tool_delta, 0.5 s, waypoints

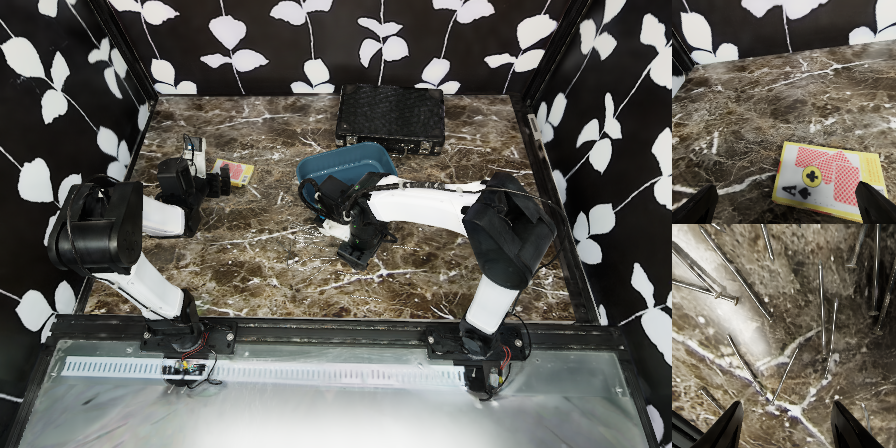R 41 790 370, 0 100 3, 52 -2 85, 57. L -342 761 606, -1 40 92, 99 12 -4, 95. Camera 842, -2 87 50, 100 2 0

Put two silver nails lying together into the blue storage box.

R497483542503496500499
